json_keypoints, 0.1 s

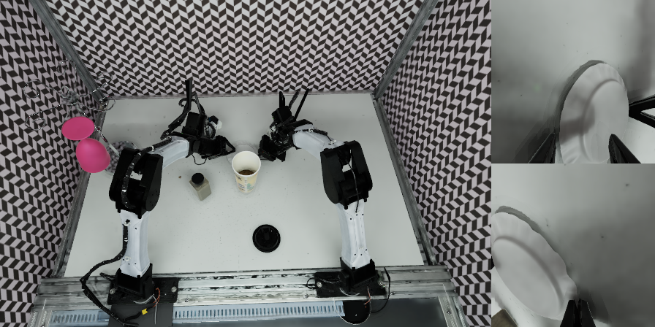R 441 -63 13, 10 55 -83, -16 -82 -56, 0. L 462 52 27, 24 -67 -70, -18 -74 65, 42. Camera -88 5 927, 48 -1 -88, -3 -100 0
{"right": {"points": [429.4, -128.5, 112.5, 442.6, -54.6, 18.2, 439.3, -70.9, 7.1]}, "left": {"points": [432.5, 132.7, 110.6, 456.1, 29.2, 46.7, 467.1, 75.0, 6.5]}}

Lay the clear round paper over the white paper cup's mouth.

{"right": {"points": [430.8, -131.0, 111.0, 442.7, -57.6, 16.2, 439.4, -74.0, 5.2]}, "left": {"points": [427.2, 121.2, 107.9, 450.8, 18.3, 43.1, 460.9, 64.2, 3.2]}}
